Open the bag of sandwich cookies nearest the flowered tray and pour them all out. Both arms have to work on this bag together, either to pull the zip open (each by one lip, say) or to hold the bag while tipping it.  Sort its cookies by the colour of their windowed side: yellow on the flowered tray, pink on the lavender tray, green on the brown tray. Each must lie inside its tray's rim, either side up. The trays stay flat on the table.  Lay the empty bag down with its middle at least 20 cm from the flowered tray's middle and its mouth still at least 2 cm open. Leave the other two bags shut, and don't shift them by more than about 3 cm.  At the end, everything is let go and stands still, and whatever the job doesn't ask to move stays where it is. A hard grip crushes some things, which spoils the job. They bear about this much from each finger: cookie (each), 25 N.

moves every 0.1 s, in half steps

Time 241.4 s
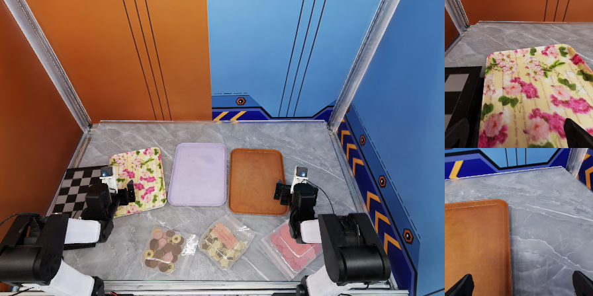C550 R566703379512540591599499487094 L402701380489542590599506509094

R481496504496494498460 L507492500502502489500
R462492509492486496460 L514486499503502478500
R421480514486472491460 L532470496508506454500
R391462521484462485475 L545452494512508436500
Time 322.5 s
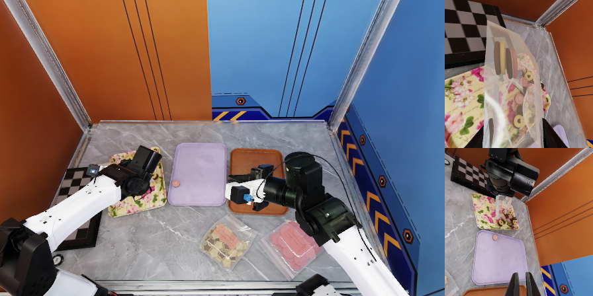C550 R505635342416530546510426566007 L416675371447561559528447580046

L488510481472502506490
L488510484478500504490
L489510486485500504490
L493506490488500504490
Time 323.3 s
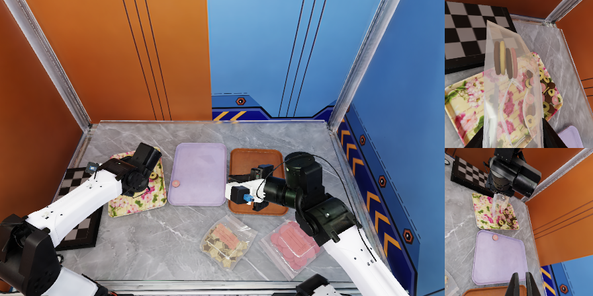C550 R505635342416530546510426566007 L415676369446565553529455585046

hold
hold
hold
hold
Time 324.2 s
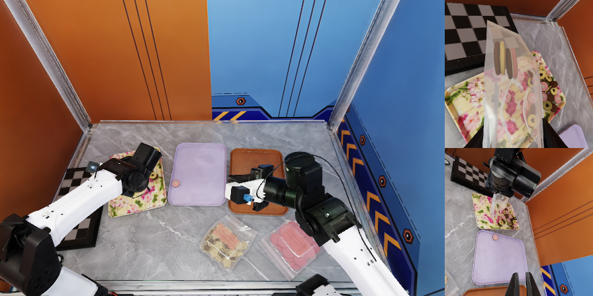C550 R505635342416530546510426566007 L415677369446566553531457585046

L499516488512516506500
L500512487518520507500
L504506495522522506500
L504498502521518504500
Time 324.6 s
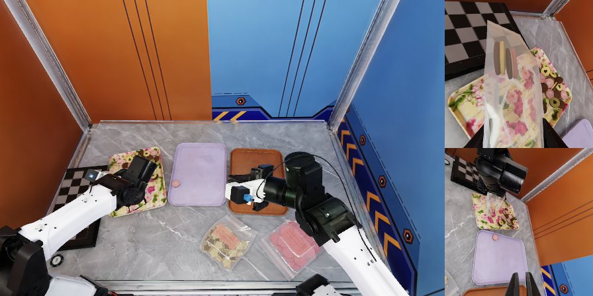C550 R505635342416530546510426566007 L413682365449563559540457581047

L508492507518514504500
L508486511514508502500
L508488507511506502500
L504490502508502501500
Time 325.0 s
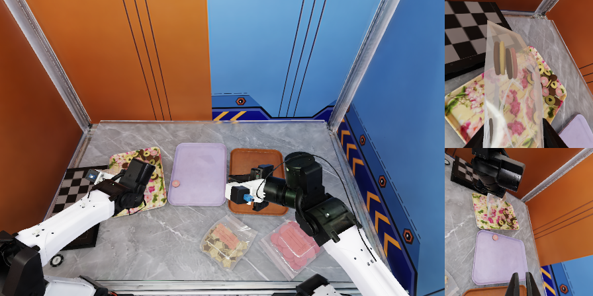C550 R505635342416530546510426566007 L414681367452560563544454577047

L502492499508502501500
L500494497508500501500
L498494497
L497496500
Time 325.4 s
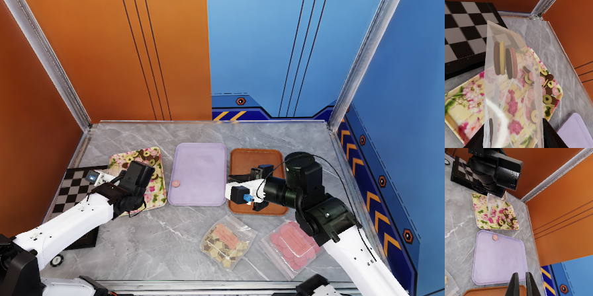C550 R505635342416530546510426566007 L414681366452558566545452575047

hold
hold
hold
hold
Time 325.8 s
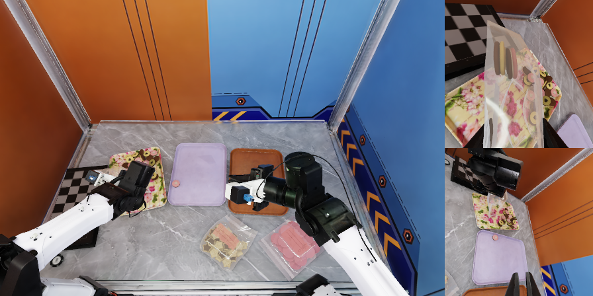C550 R505635342416530546510426566007 L414680367451557566544451575047

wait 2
L501484514492496499490
L501468529486494498490
L506450538479490498490
L505448534474488499490
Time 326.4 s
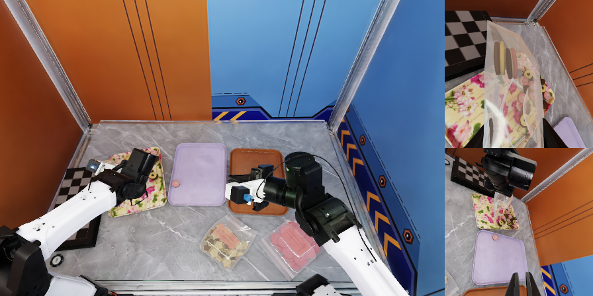C550 R505635342416530546510426566007 L416673372450559563543453577046

L500472513472492499490
L495492496473494500490
L494598485476498501490
L497688490482498499490
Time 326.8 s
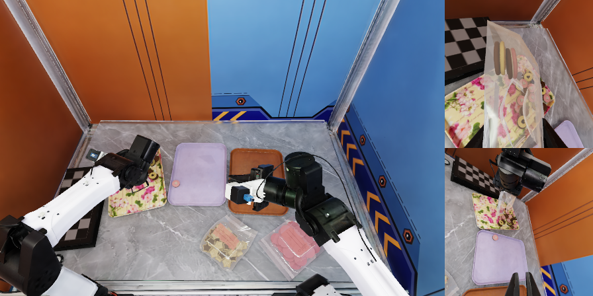C550 R505635342416530546510426566007 L415673373447562557542461582046

L500676493486498498490
L506604508495498494490
L523498518500504483490
L519456506492504486490
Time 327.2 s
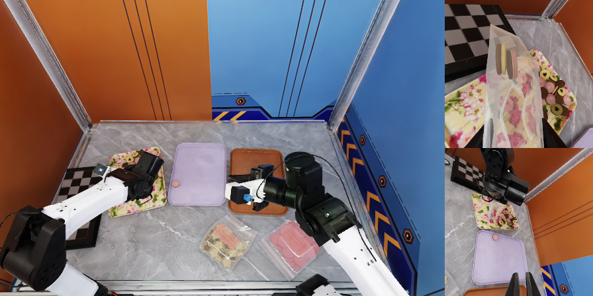C550 R505635342416530546510426566007 L414685373444561556541462583046

L517452502489504488490
L510456500491502492490
L503486490491502494490
L500502487489502496490
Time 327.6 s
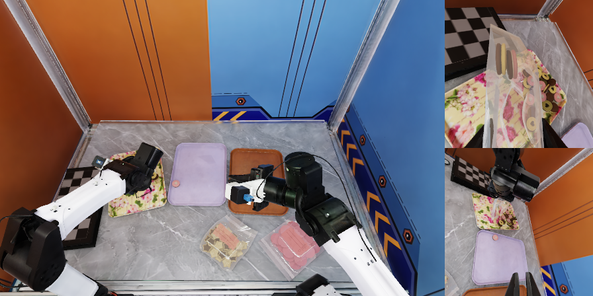C550 R505635342416530546510426566007 L415679374446563555541462583046

L502502493494500495490
L504500495495500494490
L503498498495500494490
L504498499498500494490
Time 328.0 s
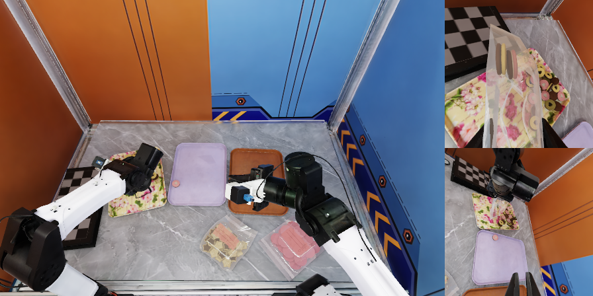C550 R505635342416530546510426566007 L415679373446564554541464584046

L503496500
L501496502
hold
hold
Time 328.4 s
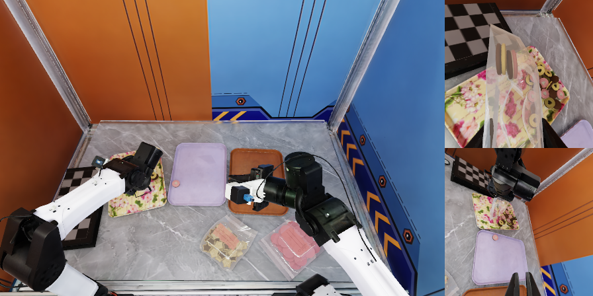C550 R505635342416530546510426566007 L415679373448566554540463584046

hold
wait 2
L496494498504504505490
L493490498509506508490
L483480490520514520490
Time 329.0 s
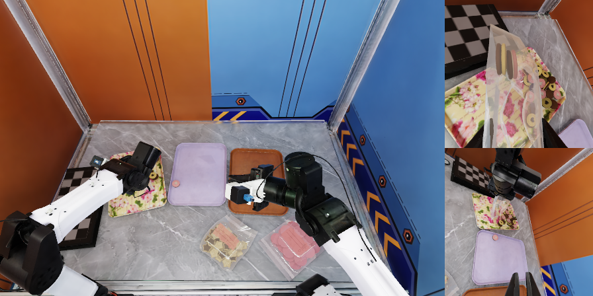C550 R505635342416530546510426566007 L415677373449564557541460582046

L472476486531520535490
L468466487541524545490
L469448498549526549490
L472436506553528548490
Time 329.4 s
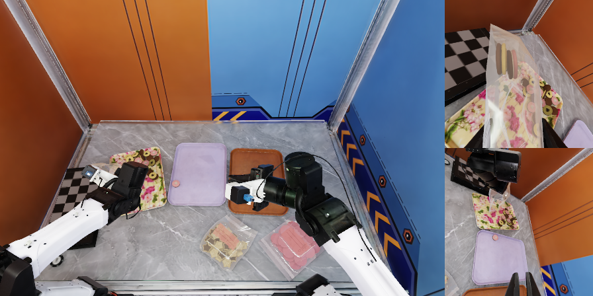C550 R505635342416530546510426566007 L409676367448545572558457569046

L476430508556528548490
L483434510547522540490
L488436511538514531490
L498446514527510520490
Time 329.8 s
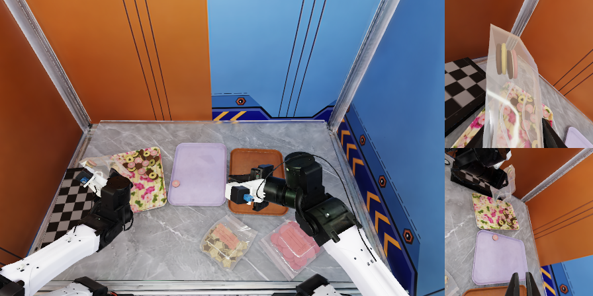C550 R505635342416530546510426566007 L406670367451522584572457554046

L503464510518506511490
L504596505510504507490
L504722502506504505490
L503708498
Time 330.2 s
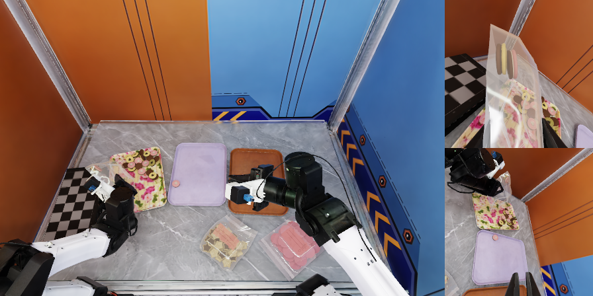C550 R505635342416530546510426566007 L405683369449516585573456552046

L502604499513504498490
L508512487498512504490
L508450484480514513490
L509448486476512515490
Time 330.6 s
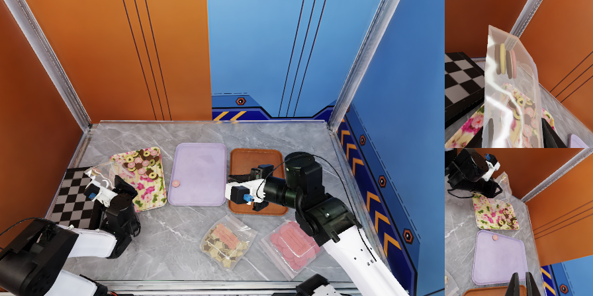C550 R505635342416530546510426566007 L405680369450508586571447546045

L508472494480508513490
L509528498474506515490
L507548500474506512490
L508530501484506509490
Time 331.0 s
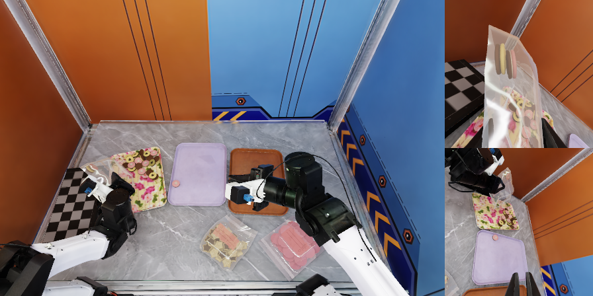C550 R505635342416530546510426566007 L405678368450513586573453549045

L510520503491506504490
L510514503495504504490
L510510503495504504490
L507508502
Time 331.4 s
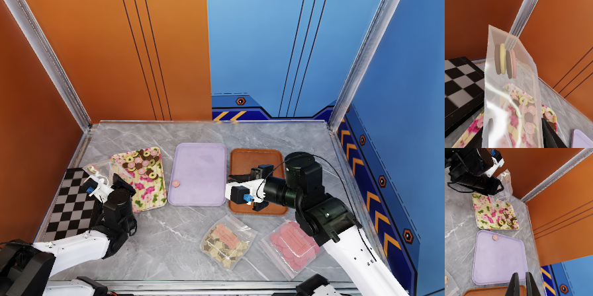C550 R505635342416530546510426566007 L405679368451514586574456550045

L504504502
hold
hold
hold
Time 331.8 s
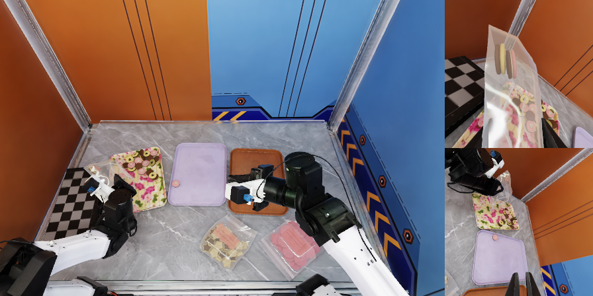C550 R505635342416530546510426566007 L405680368451515586575457550045

L500496500
L500496500
hold
hold
hold
